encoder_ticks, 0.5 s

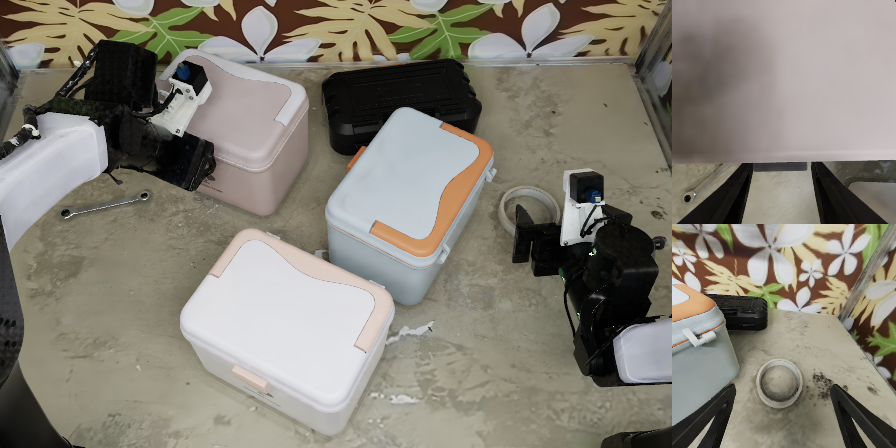R joints 0 84 11 57 2 -5, 354 -295 104, 96 0 -29, 3 -99 10, 96. L joints -10 102 75 -29 10 14, 439 199 123, 48 -25 -84, -46 -89 0, 60. Camera -98 16 789, 54 -2 -84, -3 -100 0
2049,3004,2175,2697,2072,1989,96,1934,3212,2900,1714,2156,2204,60

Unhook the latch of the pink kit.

2049,3004,2175,2697,2072,1989,96,1933,3213,2894,1724,2148,2192,59
